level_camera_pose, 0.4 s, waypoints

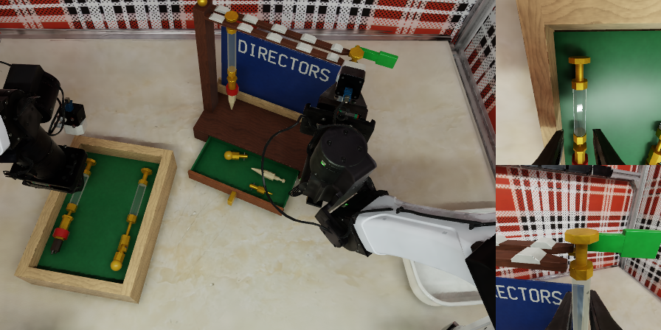R 170 511 421, 30 -5 95, 95 -2 -30, 14. L -294 663 313, 1 100 7, 98 0 -18, 26. Camera 755, 2 88 47, 100 -3 0
R542628355530495595595498470014 L426666328501600507598500482026

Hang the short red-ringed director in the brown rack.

R540628356530495595595498470000 L426666328501600507598500482025
